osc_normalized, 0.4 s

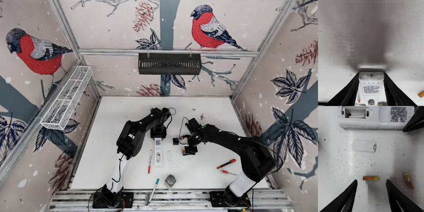R 258 -88 45, -3 37 -93, 100 2 -2, 60. L 344 72 15, -11 1 -99, 1 -100 -1, 49. Camera -99 85 884, 64 -2 -76, -1 -100 2

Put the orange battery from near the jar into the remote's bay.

[-0.003, 0.008, -0.073, 0.000, 0.000, 0.000, -0.33, 0.000, 0.000, 0.000, 0.000, 0.000, 0.000, 0.87]
